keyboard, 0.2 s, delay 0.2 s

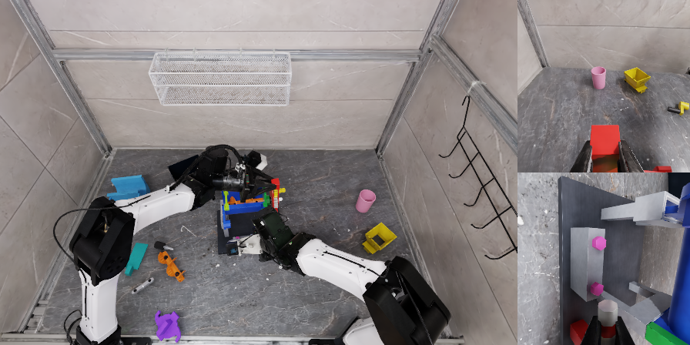R -2 774 406, -34 75 57, -14 -63 76, 13. L 34 655 511, 96 24 11, 11 1 -99, 22. Camera 873, 0 76 65, 100 0 0

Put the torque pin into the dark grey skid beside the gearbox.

R> x13 L> x22
